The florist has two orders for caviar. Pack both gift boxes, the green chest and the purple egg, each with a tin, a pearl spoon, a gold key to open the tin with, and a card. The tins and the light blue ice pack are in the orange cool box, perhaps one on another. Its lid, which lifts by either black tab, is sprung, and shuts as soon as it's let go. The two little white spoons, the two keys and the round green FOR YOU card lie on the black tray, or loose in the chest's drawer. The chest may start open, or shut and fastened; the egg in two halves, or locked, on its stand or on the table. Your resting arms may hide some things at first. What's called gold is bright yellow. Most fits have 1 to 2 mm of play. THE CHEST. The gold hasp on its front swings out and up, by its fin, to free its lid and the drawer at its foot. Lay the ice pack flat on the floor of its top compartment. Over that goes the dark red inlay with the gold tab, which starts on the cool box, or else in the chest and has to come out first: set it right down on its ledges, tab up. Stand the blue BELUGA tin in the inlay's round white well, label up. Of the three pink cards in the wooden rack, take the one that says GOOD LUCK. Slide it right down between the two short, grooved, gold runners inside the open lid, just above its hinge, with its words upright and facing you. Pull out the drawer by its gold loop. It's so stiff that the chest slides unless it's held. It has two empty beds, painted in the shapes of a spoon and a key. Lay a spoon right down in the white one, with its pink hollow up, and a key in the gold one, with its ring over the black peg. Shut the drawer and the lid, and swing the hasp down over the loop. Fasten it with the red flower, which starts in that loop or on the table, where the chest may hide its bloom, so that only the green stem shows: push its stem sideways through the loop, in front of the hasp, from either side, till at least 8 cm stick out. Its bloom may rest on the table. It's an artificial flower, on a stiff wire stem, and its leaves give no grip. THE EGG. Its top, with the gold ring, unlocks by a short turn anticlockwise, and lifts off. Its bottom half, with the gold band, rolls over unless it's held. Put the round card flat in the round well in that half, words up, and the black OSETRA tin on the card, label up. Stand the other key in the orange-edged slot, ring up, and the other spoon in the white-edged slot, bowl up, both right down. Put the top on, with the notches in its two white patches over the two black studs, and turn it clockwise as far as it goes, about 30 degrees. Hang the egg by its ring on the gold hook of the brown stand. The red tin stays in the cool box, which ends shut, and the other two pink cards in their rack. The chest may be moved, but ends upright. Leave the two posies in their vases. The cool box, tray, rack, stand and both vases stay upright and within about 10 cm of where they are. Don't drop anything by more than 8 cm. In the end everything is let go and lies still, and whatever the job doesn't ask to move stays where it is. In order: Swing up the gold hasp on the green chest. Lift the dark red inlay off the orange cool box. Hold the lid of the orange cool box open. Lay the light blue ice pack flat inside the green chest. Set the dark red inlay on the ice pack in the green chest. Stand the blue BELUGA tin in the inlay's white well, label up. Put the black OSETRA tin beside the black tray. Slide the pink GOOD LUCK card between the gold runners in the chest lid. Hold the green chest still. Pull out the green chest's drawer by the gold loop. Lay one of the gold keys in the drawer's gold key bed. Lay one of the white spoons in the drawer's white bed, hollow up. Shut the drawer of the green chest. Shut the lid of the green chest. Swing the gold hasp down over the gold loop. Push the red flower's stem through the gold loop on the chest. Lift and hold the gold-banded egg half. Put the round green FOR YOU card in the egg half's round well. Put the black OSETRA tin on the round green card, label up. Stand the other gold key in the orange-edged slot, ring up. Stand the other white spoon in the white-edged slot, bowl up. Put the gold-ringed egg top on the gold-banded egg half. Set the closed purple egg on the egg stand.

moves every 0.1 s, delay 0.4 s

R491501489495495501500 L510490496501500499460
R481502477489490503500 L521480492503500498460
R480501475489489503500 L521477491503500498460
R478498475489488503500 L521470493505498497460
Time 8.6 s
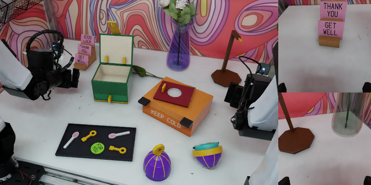C539 R588623396544530584588501453092 L425628433506544590599509489092

R476505473486487503500 L519469495504496497460
R472510466483485503500 L522465496504496497476
R478509473487488503500 L517470498504497497494
R478511473487488503500 L515471498504496497500
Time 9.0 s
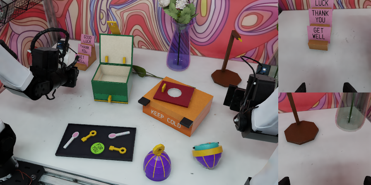C539 R583620391537536586592501460092 L433623430510541591599507486024

R477514471485487503500 L518473497504496498500
R473511466485486503500 L525466496505496498500
R479507473489489502500 L520468498505496497500
R478509472488488503500 L518468499506495497500
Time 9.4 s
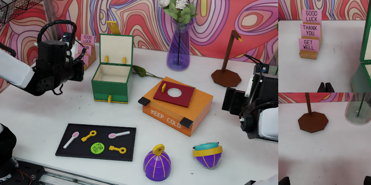C539 R577619383526545585596500471092 L440615428511537592599505486000

R476512470486487503500 L519469498505495497500
R473508466486485504500 L525466497506496497500
R478504474489488503500 L521472498505497497500
R478502473489488503500 L519474498504496498500
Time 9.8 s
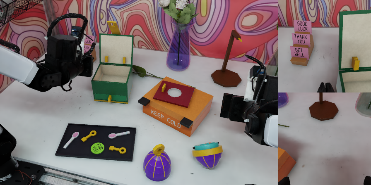C539 R571619376516552584598500481092 L450607427512533594599504485000

R476499472489487503500 L521477497503496499500
R473493469489485503500 L528472496503496499500
R479492477492488502500 L520478497503497499500
R477494473491487503500 L515481497503496499500
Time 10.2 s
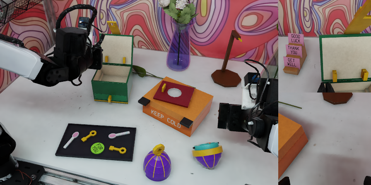C539 R565622367506562578600501492092 L458598425514527595599502485000

R474496466489486503500 L513485497503496499500
R473494464489485503500 L516483497503497499500
R473493464490484503500 L512485498503498499500
R475497465489485503500 L504489500502498499500
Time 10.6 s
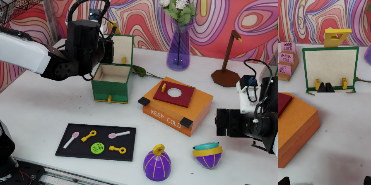C539 R559620359496569572600504503092 L467591423514523596599501486000

R477500466489486503500 L499494502
R479499470491488502500 L500495502
R484497479495491502500 L500495502
R487498483496492502500 L500495502
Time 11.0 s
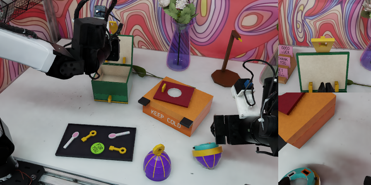C539 R554618351486574565599506514092 L471588422514521597599500486000

R490499485496493502500 L501495502
R491499486497493501500 L501496501
R492498487498493501500 L501498500
R493497488498493501500
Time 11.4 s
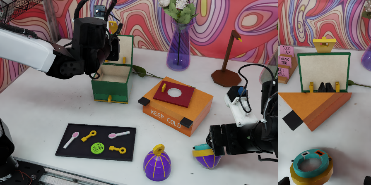C539 R550620345481579559598509520092 L471588422513520597599500487000

R493498488498494501500
R493498489498494501500
R493496491499495501500
R494496493499496501500
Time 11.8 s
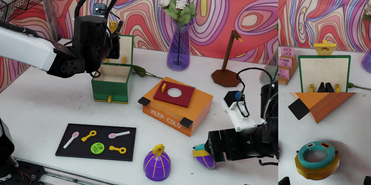C539 R549621342478581555597509524092 L471587422512519597599500488000

R495495495500496502500
R495494497501497502500
R495494497501497502500
R495494498501497501500
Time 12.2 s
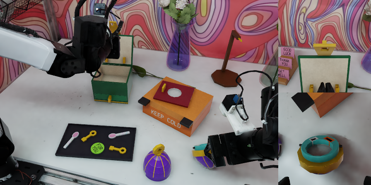C539 R548622340477582552596510526092 L471587422512520597599500487000

R497494498
R498495500
R498497500
hold
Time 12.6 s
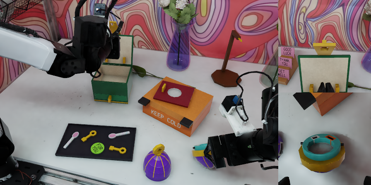C539 R548622339476582552596511527092 L471587422512520597599500487000

hold
hold
R495509506502504496500 L502501515
R490518513505507492500 L504502530
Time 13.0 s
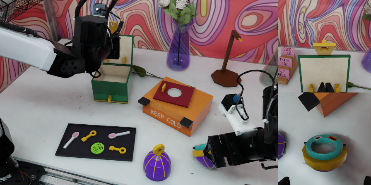C539 R547621339475582552595511529092 L471587422512520597599500487000

R492522515505510491500 L505502533
R502526518504515492500 L502496532
R508523524505517494500 L503488528
R508521523504513496500 L504483529502503499500
R506519520503509497500 L503486530
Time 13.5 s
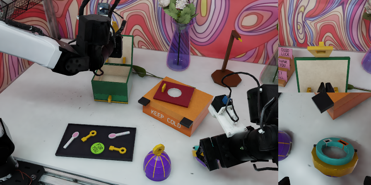C539 R540624339473582551592506538092 L472589428511521597599501489000

R505512516503507499500 L502495521
R504509513504506499500 L502501519
R504508510503505499500 L501504518500502501500
R505509508502504498500 L501503519
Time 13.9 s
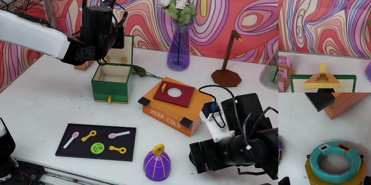C539 R540631344482582554596502529092 L474584438512519597599499488000

R505509506501504498500 L499501516
R505510505501504498500 L499498514
R506511504500504498500 L499497513
R506512504500504498500 L499497513
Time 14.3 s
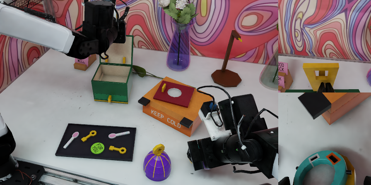C539 R540631346482581556596502528092 L474585443512521597599500488000

R506511504500503497500 L499498513
R505511504500503498500 L499498514501500500500
R505510503500503498500 L498498513
R506510503500503498500 L498497510
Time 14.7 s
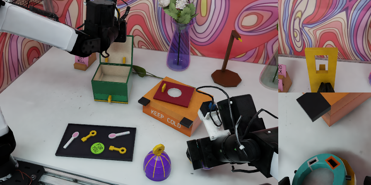C539 R540632347482581556596502527092 L475586446512521597599500487000

R506509502500503498500 L497498506
R506508502501503498500 L497498505
R506508501501503497500 L497499505
R506508501500503497500 L496499505
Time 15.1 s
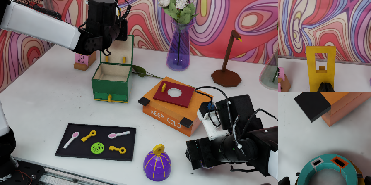C539 R539633347482581556596502527092 L475586448512521597599500488000

R506505501500503498500 L497499504
R504502502501503499500 L498499503
R503502501
hold
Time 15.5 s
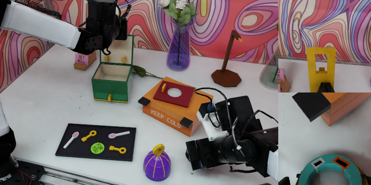C539 R540634347483581556596501527092 L475585449513521597599500487000

hold
hold
hold
R499499500500500500460
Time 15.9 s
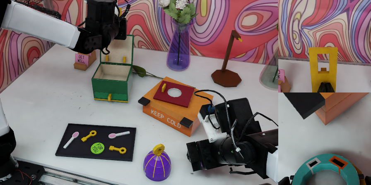C539 R541635347485581557597500525092 L475586449513521597599501487000

R499500500500500500460
R500500500499500500460
R499500500499499500460
R499500500500499500460
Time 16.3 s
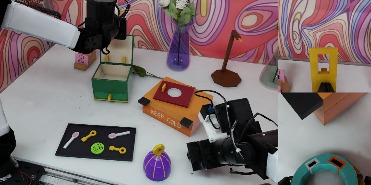C539 R541635348485581557597500524082 L475585449513520597599501487000

R499500500
hold
hold
hold
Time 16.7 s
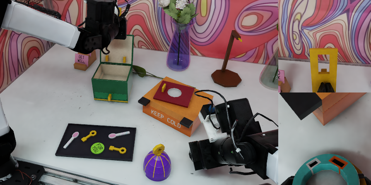C539 R541635348486581557597500524082 L475585449513520597599500487000

R500485499 L499500488
R501470498499500499490 L498499477
R509467510500506499490 L496500467
R517470525502512500490 L493499460499499500500
R527483531502515500490 L502502460494500500536
R532489533502515500490 L510510461489500501536
R528484535506512500490 L514518465485501503523
R527480539508510500490 L516521465483501505500
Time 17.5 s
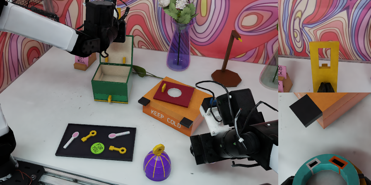C539 R543628350488582557598500520082 L474586444513521597599502486000

R528479542510510500490 L516519465482501505500
R527482539509510500490 L515518466483501504500
R527485535509510500490 L515523464481501505500
R526486533508509500490 L515529463479501507500
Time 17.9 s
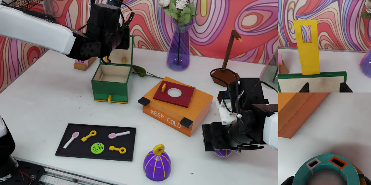C539 R554630356500586552600499501082 L480589434516531594599501483035

R523486530508507500490 L513530466481501508500
R521489530508508500490 L514533464480502509500
R519491530508509499490 L515535461479502509500
R516492527508509500490 L514530464481502508500
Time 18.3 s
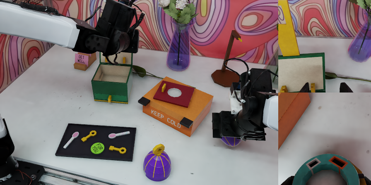C539 R563631363507585552599499488082 L488591425519544588598499479035

R512493522508507499490 L514529461480503508500
R509493517508504499490 L513530460480503508500
R506494514507503499490 L512527463481502508500
R505498510505502499490 L513528461481503508500
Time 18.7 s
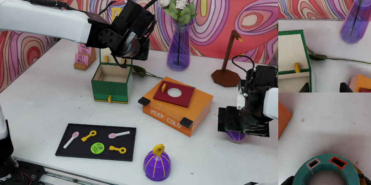C539 R568633368510585551598500481082 L496598416519559579597500476035

R503500507504502500490 L511528462481503508500
R503501505503502500490 L510526463482502508500
R503500504503502500490 L503521471487501508500
R502500504503502500490 L501518473488501508500
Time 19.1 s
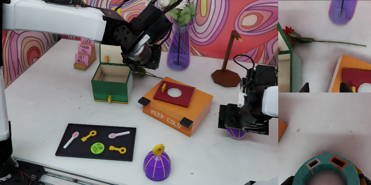C539 R570633372512583555598500479082 L504604407520572566596499472035

R502500503503502500490 L499516476490501507500
R502500503 L501514477490501507500
R502500502 L500514478491502507500
R502499503 L498513480492501507500
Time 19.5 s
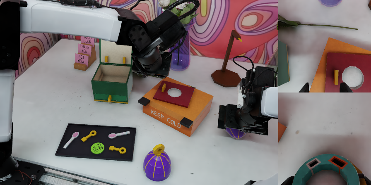C539 R570634372512583555598500478082 L509608400520580557595498470035

R502499503 L496513481493501506500
R502499503 L496512482494501506500
R502499503 L497511482494501506500
R502500502 L498511483494501506500
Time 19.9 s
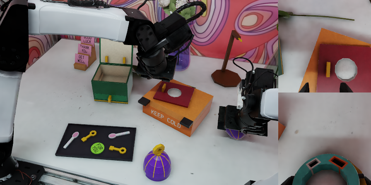C539 R570635372512583555598500478082 L512610397519583552595497468035

R502500502 L496509485495501506500
R502499502 L493509487496500506500
L492507489497500506500
L492507490498500505500
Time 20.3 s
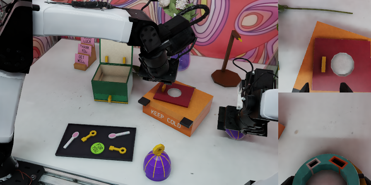C539 R570635372512582556598500478082 L513611395519585548595497468035

L493507490498500505500
L492507490498500505500
L493506491498500505500
L494505494499500504500
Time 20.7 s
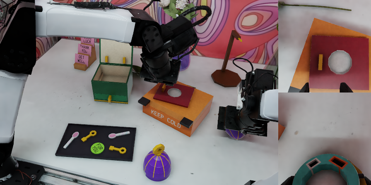C539 R570635372512582556598500478082 L514612394519586547595497468035

L495504498
L497502500
L499501501
hold
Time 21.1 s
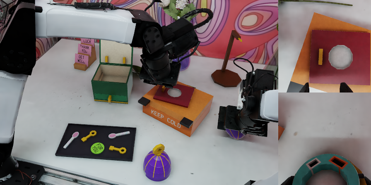C539 R570635372513582556597501477082 L512613392516588545594500467035

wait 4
R500500500499500500514
R500500500499500500510 L501501501500501500500
R499501499499500500510 L503504514500504500500
R499502497498500500500 L505508527500507500500
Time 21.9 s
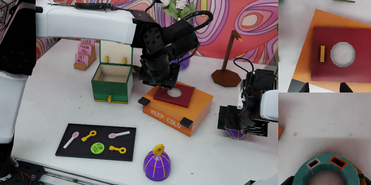C539 R570635372513581557597501477082 L512613392515588545594500467035

R496490488 L507513527500506499500
R494479479497499501500 L507516524500504498500
R494480480497499501500 L508510512500503498500
R493475478497499501500 L509508505499504498500
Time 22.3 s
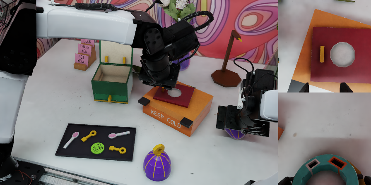C539 R571635372513581557597500477091 L512615395515588545594502465035

R491475475495498501500 L509507504499503497500
R492480478495498501500 L507504504499503497500
R488483480500491502500 L506505505499502497500
R482490480503484503500 L505507506
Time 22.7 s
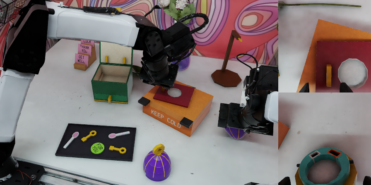C539 R570628369514580558597500476091 L513619399515588546593503464035

R475495481505478503500 L504508506
R470500483507475503500 L502508506
R466507488507473504460 L502505504
R465509491507472504460 L502503503
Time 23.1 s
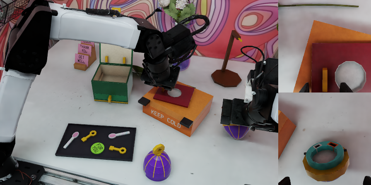C539 R568619364510577564598501482091 L514621400517587546593502463035

R466508497509471504460 L503501503
R466506501512471504460 L502501502
R466506502513471504460 L502501502
R465505503514470504477 L502501502
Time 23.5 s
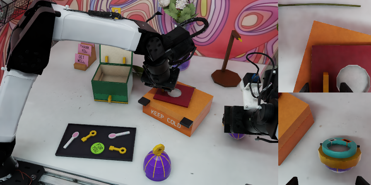C539 R561621361495572570600504503047 L514622401517587546593502463035

R466504503515470504500 L502501502
R467504503515471504500
R467505501515471504500
R468502500515472504500
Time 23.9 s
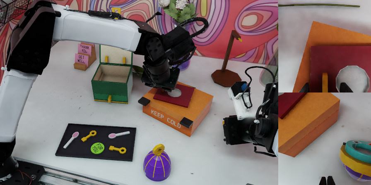C539 R554624361475564573596506527000 L514622401518588545593501463035

R475498500513478504500
R477495499513480504500
R479496497512481504500
R479499494510481504500
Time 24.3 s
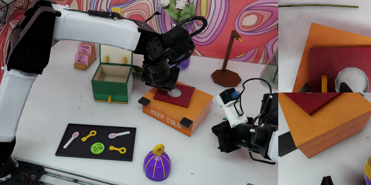C539 R547629362458558570588507547000 L515622401519588544592499462035

R482499494508485504500
R483498493507486504500
R483499492507486504500
R483501491506485505500
